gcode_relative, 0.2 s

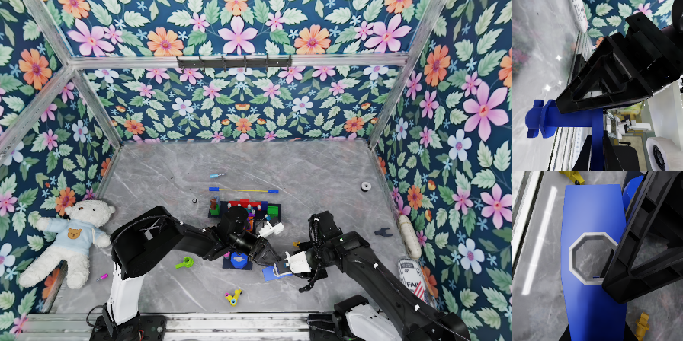R 148 -171 80, 6 50 -87, 95 24 20, 26. L 149 -126 107, -50 -85 -13, -21 -2 98, 10. Camera -119 -67 883, 62 1 -78, 0 -100 -1

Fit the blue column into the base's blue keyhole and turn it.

T1 G91 G1 X0.2 Y-0.4 Z-0.2 A-0.1 B0.0 C-0.1 S15.3
T2 G91 G1 X0.0 Y0.0 Z0.0 A0.0 B0.0 C0.0 S24.0
